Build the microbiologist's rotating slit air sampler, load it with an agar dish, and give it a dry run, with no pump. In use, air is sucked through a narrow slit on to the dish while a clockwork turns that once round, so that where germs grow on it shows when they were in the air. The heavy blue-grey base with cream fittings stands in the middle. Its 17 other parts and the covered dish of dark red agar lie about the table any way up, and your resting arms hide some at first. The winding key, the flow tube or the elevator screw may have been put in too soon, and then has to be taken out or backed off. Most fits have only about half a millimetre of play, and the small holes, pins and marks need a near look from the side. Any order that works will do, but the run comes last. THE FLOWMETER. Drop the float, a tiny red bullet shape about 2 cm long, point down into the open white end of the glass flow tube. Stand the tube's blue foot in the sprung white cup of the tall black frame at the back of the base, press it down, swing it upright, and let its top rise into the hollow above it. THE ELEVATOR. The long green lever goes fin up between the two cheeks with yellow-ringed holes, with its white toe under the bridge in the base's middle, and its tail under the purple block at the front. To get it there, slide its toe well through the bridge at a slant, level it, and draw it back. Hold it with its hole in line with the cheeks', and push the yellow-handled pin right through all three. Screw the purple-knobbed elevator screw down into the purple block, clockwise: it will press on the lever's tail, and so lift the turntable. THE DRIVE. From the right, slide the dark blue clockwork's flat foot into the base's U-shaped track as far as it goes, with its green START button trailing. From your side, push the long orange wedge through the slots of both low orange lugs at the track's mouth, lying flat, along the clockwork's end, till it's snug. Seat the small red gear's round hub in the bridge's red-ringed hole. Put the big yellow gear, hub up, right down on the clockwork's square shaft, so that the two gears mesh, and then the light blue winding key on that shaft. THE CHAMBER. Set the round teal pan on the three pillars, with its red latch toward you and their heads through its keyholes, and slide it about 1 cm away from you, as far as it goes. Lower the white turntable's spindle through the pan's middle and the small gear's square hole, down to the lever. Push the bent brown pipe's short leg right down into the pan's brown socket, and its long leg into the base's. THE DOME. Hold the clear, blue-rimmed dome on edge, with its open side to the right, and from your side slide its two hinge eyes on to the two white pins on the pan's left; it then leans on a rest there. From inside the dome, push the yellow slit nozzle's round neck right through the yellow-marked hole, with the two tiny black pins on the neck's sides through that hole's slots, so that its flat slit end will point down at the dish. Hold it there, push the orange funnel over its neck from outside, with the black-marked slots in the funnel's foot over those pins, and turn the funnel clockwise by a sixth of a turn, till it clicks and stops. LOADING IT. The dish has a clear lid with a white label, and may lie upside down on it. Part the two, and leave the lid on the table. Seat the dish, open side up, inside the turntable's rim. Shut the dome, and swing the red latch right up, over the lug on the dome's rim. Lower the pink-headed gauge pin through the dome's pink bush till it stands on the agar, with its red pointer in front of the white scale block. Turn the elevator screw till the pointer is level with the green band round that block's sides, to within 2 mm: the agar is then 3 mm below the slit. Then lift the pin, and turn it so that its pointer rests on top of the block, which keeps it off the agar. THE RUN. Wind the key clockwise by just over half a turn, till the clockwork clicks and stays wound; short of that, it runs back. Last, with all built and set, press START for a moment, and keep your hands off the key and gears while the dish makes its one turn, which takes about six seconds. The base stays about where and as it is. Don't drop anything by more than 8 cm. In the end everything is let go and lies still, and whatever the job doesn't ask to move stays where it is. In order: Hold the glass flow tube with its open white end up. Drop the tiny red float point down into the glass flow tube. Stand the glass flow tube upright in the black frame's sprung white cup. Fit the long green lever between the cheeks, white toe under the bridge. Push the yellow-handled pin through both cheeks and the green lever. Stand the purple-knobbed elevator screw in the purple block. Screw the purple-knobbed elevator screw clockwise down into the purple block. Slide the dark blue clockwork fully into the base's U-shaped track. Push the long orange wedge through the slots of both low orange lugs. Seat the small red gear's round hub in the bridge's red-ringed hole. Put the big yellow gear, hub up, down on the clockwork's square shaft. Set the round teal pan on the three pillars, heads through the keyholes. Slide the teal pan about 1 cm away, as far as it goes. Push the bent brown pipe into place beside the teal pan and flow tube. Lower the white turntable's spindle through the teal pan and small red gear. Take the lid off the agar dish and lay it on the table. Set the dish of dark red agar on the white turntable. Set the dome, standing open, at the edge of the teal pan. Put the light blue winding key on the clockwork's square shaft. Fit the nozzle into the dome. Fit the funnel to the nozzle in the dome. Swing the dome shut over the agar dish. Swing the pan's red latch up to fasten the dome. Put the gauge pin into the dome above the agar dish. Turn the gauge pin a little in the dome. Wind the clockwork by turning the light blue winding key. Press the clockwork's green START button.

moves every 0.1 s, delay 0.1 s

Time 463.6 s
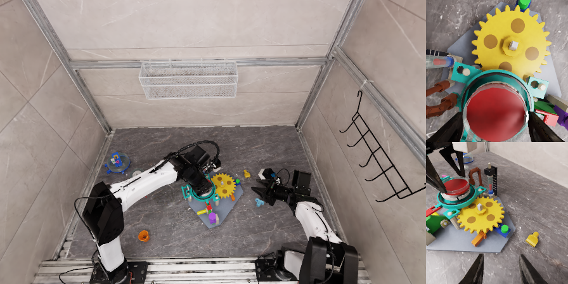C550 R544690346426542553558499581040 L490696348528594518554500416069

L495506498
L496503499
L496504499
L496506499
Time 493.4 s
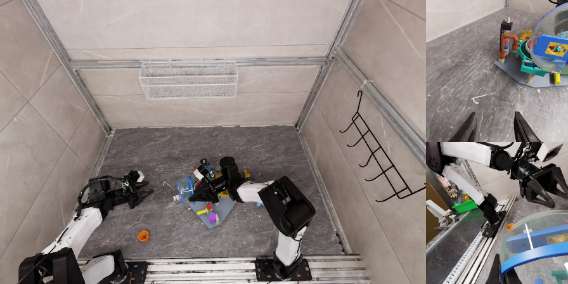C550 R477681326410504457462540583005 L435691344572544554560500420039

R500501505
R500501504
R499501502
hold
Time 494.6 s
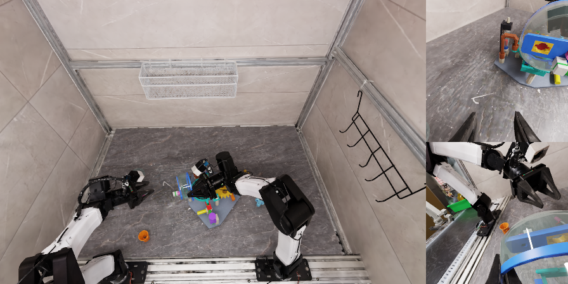C550 R475681330409509458465541584005 L435691344572544554560500420039

R500501499502500500496
R500501499
hold
hold
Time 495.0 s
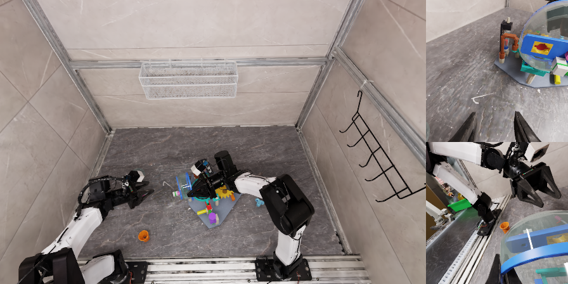C550 R475681331410509458465541584005 L435691344572544554560500420039

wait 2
R499501499502500499496
R499501499502500497496
R498500499502500496496
R497499499501500495496
R497500499501501495496
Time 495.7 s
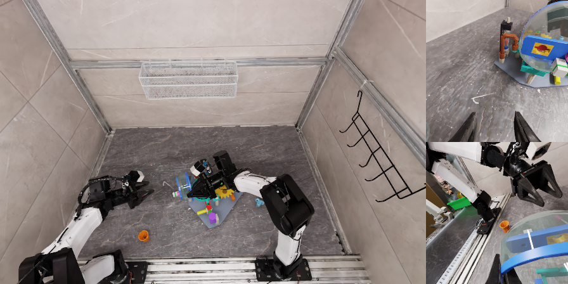C550 R475681330410512457465541584005 L435691344572544554560500420039

R497500498501501495496
R498499498501501496496
R498499499501501496496
R499499500501501497496
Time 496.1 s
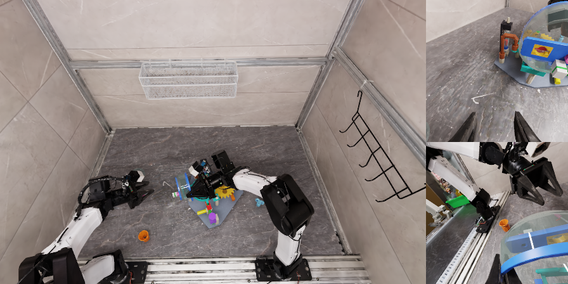C550 R474682330411515458466541585005 L435691344572544554560500420039

hold
hold
R499499500500501498530
R500499500500501498530
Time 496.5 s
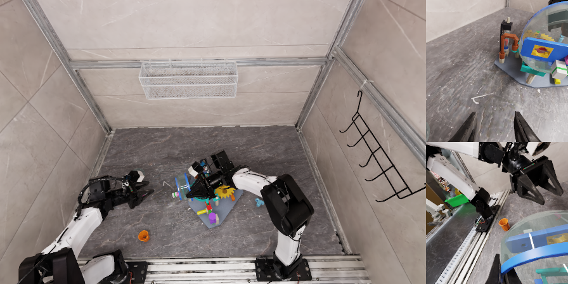C550 R474682330411517458467540586009 L435691344572544554560500420039

R501498499498500499520
R502496495496499500500
R502496494496498501500
R501496495496498501500
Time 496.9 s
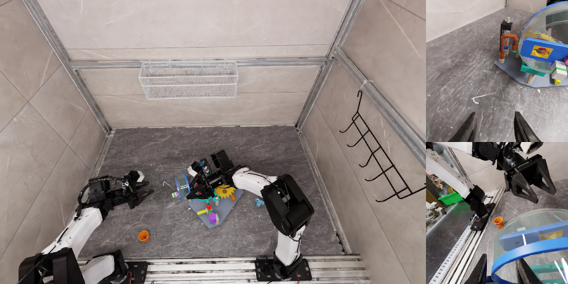C550 R474682332410520461470538588033 L435691344572544554560500420039

R502498495496498501500
R502499496496498501500
R501499496497499501500
R501500497
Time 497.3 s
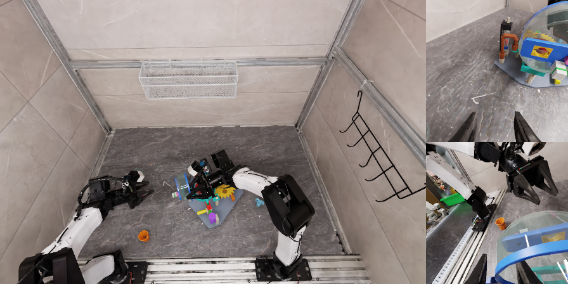C550 R474682331410518460469539587033 L435691344572544554560500420039

R501501498
hold
hold
hold
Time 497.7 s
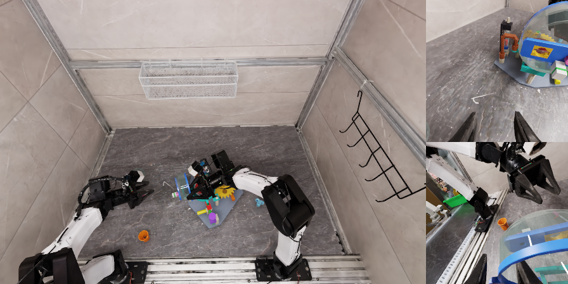C550 R474682330410517459469542585033 L435691344572544554560500420039

hold
hold
hold
hold
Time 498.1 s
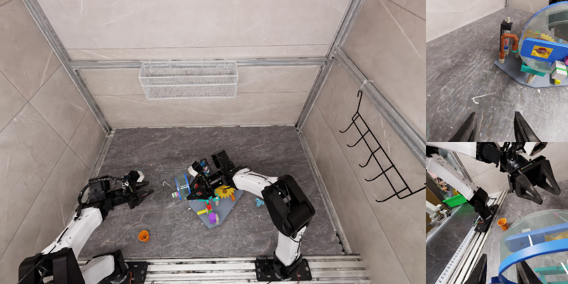C550 R474681330410517459469541586033 L435691344572544554560500420039

hold
R502500502
R505499503
R506499503
R507497504
R506495505
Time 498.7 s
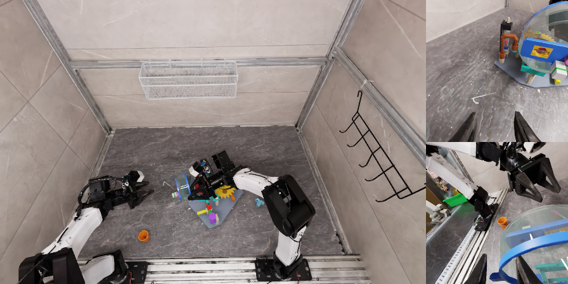C550 R475682330410518459469541586033 L435691344572544554560500420039

R506494506
R506493506
R507495506
R508496505
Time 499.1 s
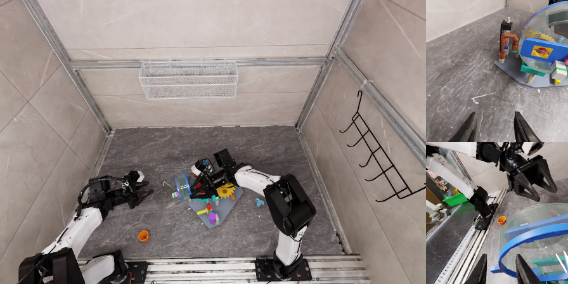C550 R477681331410518460469540586033 L435691344572544554560500420039

R509496505
R511497505
R511499504
R515504500497498496500
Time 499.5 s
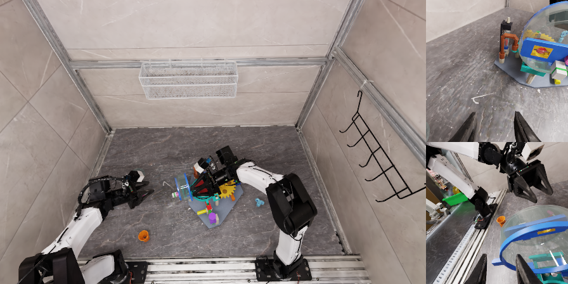C550 R480679333410518460469538587033 L435691344572544554560500420039

R518509497495498494500
R536524501496503478500
R554539503498507462500
R570542504500512452500
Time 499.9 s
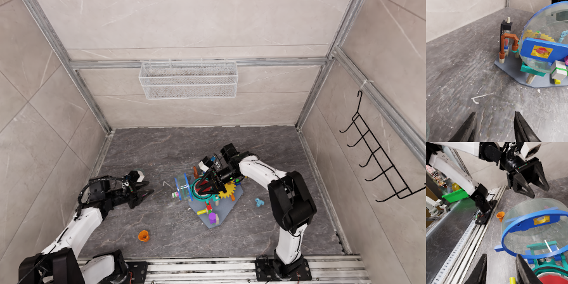C550 R487680335411525462474540588033 L435691344572544554560500420039

R578537500503513449500
R582528497506513448500
R585528495505514447500
R586532496503516447490
